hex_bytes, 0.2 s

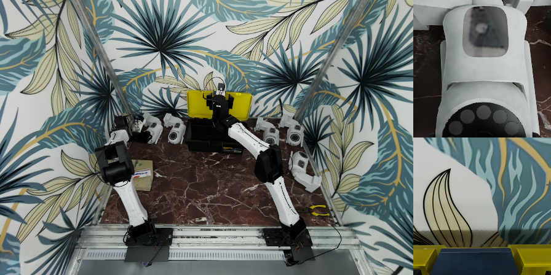R 76 583 746, 10 7 99, 99 1 -10, 87. L -363 808 645, 28 75 60, 95 -11 -31, 62. Camera 884, 0 79 62, 100 0 0

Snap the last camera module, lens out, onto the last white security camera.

7F87F780B8008008001538078007F97FF825805336
